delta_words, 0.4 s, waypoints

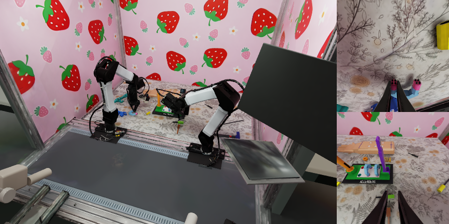R 92 736 1089, 24 51 83, 96 -1 -27, 23. L -242 849 1233, -2 100 -4, 41 -3 -91, 12. Camera 872, 0 58 82, 100 0 0

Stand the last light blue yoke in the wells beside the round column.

R right 0 tipaway 0 open 1 L right 53 up 123 away 1 tipnear 3 ccw 25 tipright 12 close 12
